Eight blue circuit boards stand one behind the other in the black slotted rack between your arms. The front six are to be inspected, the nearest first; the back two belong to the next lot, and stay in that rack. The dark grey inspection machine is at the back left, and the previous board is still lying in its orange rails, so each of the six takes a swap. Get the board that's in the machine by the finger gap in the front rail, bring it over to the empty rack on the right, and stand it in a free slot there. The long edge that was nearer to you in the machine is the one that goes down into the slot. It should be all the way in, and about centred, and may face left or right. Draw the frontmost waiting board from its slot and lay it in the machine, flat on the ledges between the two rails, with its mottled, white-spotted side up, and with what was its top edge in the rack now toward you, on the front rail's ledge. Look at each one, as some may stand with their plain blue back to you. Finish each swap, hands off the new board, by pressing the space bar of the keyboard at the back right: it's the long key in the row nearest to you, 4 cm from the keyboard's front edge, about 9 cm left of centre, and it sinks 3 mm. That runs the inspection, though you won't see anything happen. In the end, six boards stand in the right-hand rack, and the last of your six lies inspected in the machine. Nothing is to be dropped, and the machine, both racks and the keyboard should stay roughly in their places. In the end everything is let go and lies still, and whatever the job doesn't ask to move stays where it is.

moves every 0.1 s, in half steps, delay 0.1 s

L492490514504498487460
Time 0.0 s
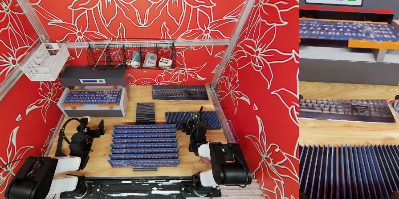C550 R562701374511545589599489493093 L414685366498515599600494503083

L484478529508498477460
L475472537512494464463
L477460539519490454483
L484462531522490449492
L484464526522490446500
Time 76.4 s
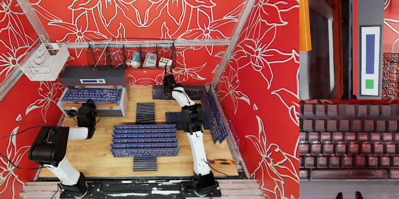C550 R531706437504582558600497497015 L400675399470509595500400510002

L492454514524498498498
L490456513523498497498
L490454513523498497498
L490454513523498497498
L492458511521498498498
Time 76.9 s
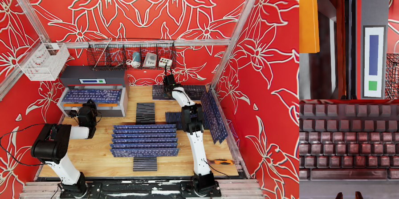C550 R531706437504582558600497497015 L400679400470510595500401510002

L492456511523498500498
L492450511523498500498
L493446510523498500498
L492442509523498500498
L492442509523498500498
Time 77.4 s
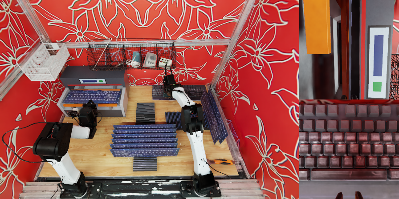C550 R531706437504582558600497497015 L400680400469510595500401510002

L492442509523498500498
L492444509523498500498
L495448509521498498498
L496456507517500500498
L499472504511500500498
L500488500
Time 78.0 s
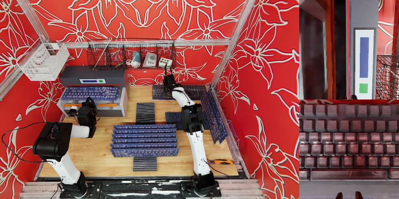C550 R531706437504582558600497497015 L399673402469501595499400501002

hold
hold
hold
hold
hold
R500512508500500500485 L501520496492500500498
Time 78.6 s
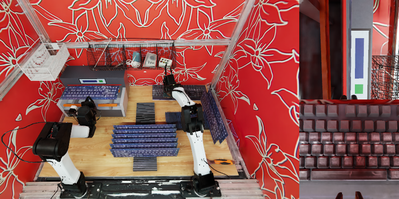C550 R531706437504582558600497497015 L399672402469500595499400500002

R500524517500500500485 L501538493484502499498
R502532527 L501546490483502498498
R503534528500500500500 L501552487483500498498
R505524518 L498546487486500497498
R509514505 L500550489486500497498
